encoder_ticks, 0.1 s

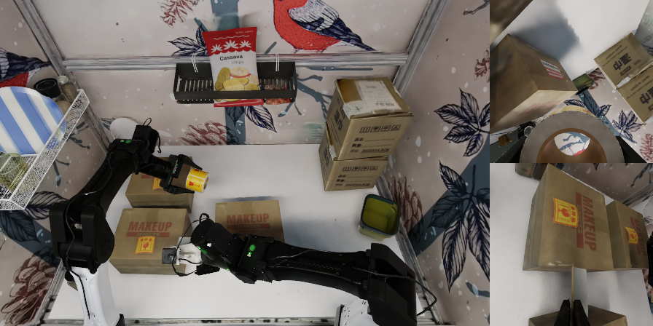R joints 67 88 65 -15 9 -38, 200 98 206, 44 66 -61, 84 -6 54, 1. L joints -9 117 108 -64 52 -69, 417 105 215, 4 -81 -59, 78 -34 53, 67. Camera -116 -43 909, 65 -2 -76, -4 -100 -1
2815,3048,2783,1880,2150,1618,1,1947,3379,3278,1316,2644,1260,67

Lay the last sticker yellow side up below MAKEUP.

2772,2973,2699,1945,2087,1837,0,1938,3235,3170,1294,2556,1443,55
